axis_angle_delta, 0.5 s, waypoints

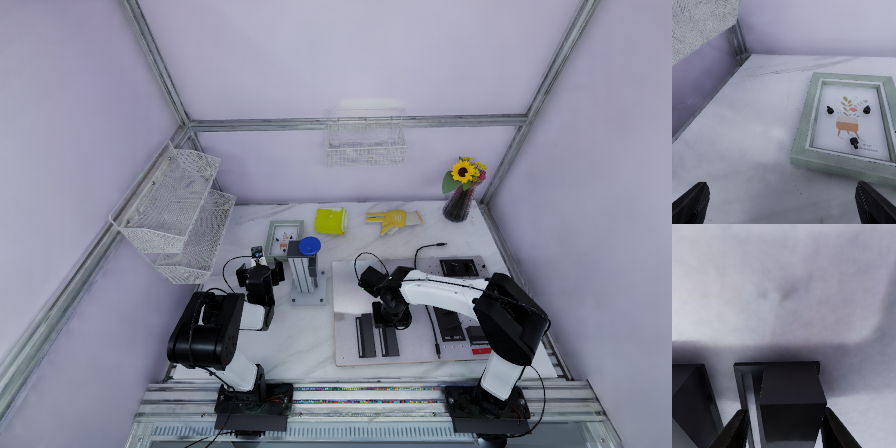R 198 -70 38, -2 -2 -100, 6 -100 2, 44. L 375 347 95, 89 32 -33, 29 -95 -12, 95. Camera -117 64 879, 65 3 -76, 2 -100 -3

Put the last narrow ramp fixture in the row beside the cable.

right position: 0.0 -3.5 5.6; rotation: 0.05 -0.02 1.00 11.3; gripper: 4.5
left position: 0.0 0.0 0.0
